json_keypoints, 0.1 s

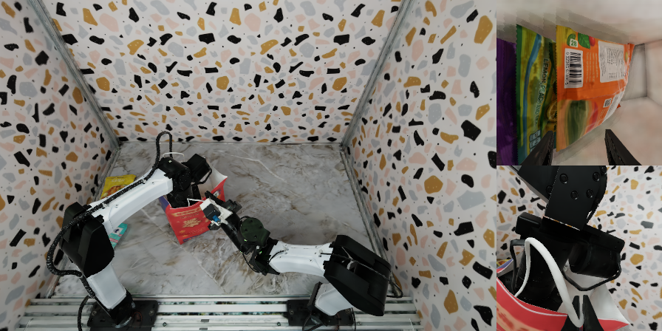R 259 36 286, 74 64 19, 53 -74 43, 4. L 300 132 144, 15 10 -98, 35 -93 -4, 48. Camera -126 -71 888, 64 -1 -77, -1 -100 1
{"right": {"points": [169.4, -40.9, 263.9, 252.4, 45.0, 281.2, 265.2, 27.0, 291.7]}, "left": {"points": [281.8, 119.4, 261.6, 312.1, 100.0, 142.2, 288.0, 163.9, 145.2]}}

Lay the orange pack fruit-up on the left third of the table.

{"right": {"points": [170.1, -41.2, 263.9, 254.8, 42.7, 281.9, 266.2, 26.3, 291.3]}, "left": {"points": [280.1, 121.4, 257.2, 310.3, 102.3, 137.5, 285.4, 167.1, 141.0]}}
